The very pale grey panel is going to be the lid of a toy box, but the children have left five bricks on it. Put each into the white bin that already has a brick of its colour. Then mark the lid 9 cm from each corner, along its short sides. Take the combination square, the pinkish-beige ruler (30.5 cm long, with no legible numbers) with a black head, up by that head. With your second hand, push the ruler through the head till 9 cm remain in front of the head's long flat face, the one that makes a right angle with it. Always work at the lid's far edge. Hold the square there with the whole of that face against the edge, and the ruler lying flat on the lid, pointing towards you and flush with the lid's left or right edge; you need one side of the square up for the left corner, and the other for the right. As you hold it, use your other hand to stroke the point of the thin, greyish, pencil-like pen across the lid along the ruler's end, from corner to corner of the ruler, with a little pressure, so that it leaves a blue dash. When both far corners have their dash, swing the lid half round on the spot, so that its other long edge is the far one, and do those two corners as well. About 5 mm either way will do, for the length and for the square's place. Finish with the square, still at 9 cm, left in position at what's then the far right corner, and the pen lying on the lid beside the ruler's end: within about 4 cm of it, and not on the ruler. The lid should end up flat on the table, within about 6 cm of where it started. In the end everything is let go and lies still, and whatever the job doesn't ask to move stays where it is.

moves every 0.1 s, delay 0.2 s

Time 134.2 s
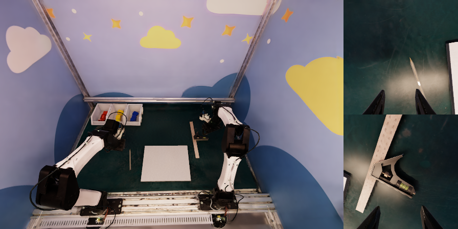C549 R566706390480598501584516551055 L428700359505594533599500486043

R492500500509471511500
R492500499509471511500
R491500499509471512500
R491499499509471512500
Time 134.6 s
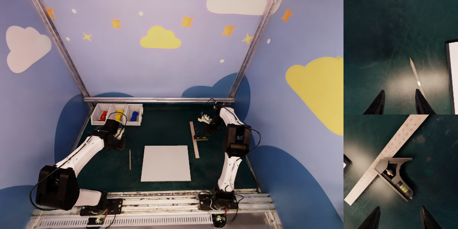C549 R566706390474596503564515576055 L428700359505594533599500486043

R491500498509471512500
R491500498508471512500
R491500498508471512500
R491501499507471512500
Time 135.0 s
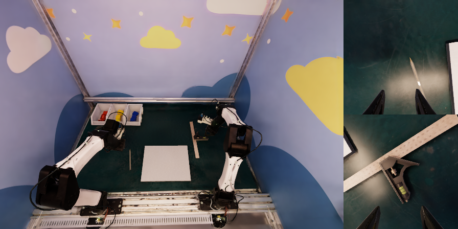C549 R566705391467594504540510591055 L428700359505594533599500486043

R491503498506471512500
R491506497505472512500
R490513495502478511500
R489516494500484510500
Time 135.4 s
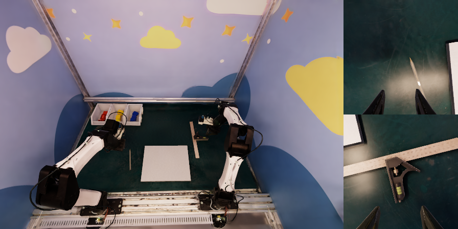C549 R566703392463593505516501599055 L428700359505594533599500486043

R489517495498490509500
R489518495497493509500
R489521495496495509500
R489523495496496508500
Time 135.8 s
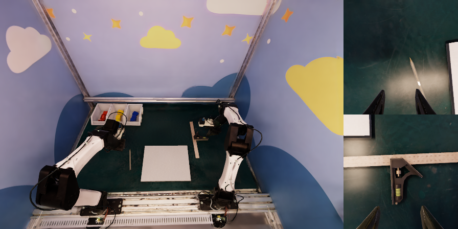C549 R566704392459591503499496600055 L428700359505594533599500486043

R489521496496496508500
R490517496496498508500
R490514497496499508500
R490513496495500508500
